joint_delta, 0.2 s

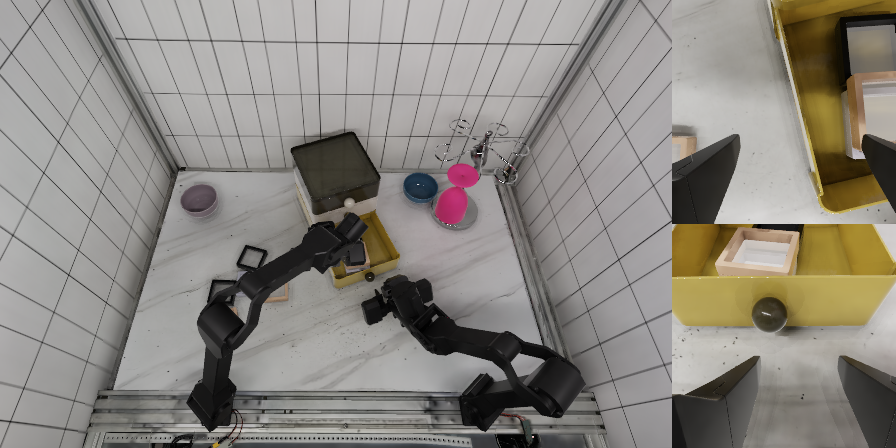R joints 40 84 23 22 14 12, 292 -110 49, 73 30 -61, 37 -93 -1, 50. L joints -42 113 90 -51 -19 -47, 360 52 99, 41 7 -91, 13 -99 -1, 78. Camera -102 30 992, 54 0 -84, 0 -100 0

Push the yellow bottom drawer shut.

R514588594488509512501 L557366306595511583502
